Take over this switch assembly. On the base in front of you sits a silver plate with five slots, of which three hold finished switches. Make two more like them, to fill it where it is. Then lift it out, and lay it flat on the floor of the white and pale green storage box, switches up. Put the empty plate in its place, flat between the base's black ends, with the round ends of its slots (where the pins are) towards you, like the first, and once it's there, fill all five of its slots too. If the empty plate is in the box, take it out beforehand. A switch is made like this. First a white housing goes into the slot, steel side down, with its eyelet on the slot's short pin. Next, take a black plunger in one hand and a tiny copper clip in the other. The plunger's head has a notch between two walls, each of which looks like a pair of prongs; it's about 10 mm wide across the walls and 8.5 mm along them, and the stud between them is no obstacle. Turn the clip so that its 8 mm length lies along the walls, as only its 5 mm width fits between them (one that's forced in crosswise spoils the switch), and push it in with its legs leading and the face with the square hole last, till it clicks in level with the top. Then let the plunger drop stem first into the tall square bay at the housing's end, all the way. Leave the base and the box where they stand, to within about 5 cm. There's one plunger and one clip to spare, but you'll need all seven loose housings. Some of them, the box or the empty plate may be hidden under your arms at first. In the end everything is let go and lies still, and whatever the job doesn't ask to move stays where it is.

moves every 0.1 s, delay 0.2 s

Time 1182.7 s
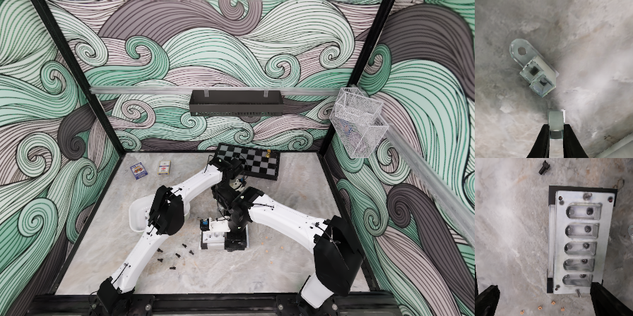C546 R493685324478598499494500600090 L485710375500600502561502421014

R520456486 L500500500500500500487
R520452486501500502500
R524452485503500504500
R528455484504500505500
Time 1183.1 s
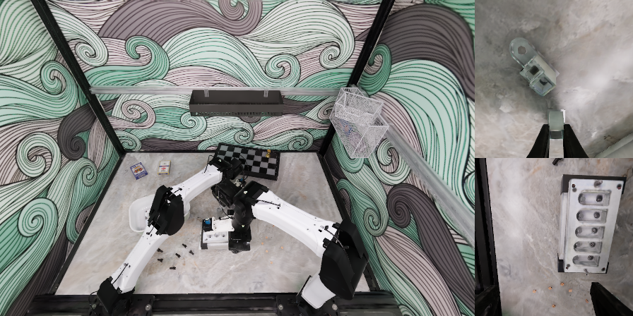C546 R497675320480598497494502600090 L485710375500600502561501421014

R525463487503500505500
R526476485503500504500 L499497497498500500490
R527489483 L498494494497500501490
R521496486 L500482492497493499490
